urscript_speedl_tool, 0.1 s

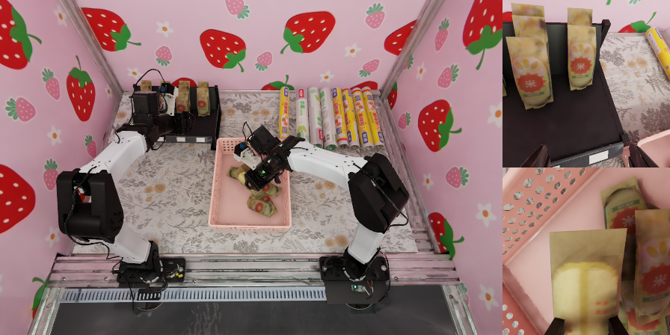R -7 800 420, -42 90 7, 64 25 72, 32. L -232 703 615, 34 59 73, 94 -20 -27, 63. Camera 889, -1 86 51, 100 1 0

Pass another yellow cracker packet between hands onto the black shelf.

speedl(in_tool([0.033, -0.024, -0.024, 0.56, 0.41, -0.05]), a=5) # right
rq_move(174) # right
speedl(in_tool([-0.056, 0.111, -0.060, -0.69, 0.03, -0.08]), a=5) # left
rq_move(81) # left
